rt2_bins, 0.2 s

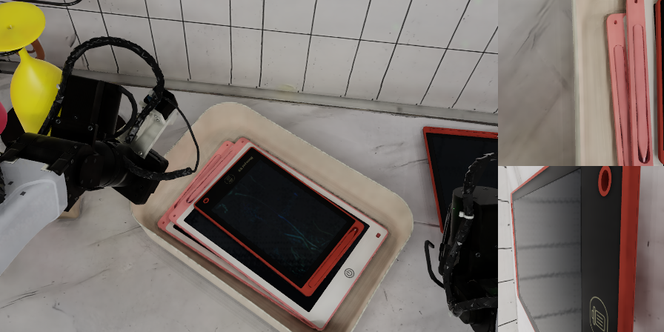R 526 -257 51, 72 -23 -65, -67 -2 -74, 35. L 541 207 76, 49 -29 -82, -49 -87 1, 3. Camera 160 24 766, 50 6 -86, 13 -99 1

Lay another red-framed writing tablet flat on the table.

0 126 128 114 128 140 127 155 128 128 128 128 128 128 255
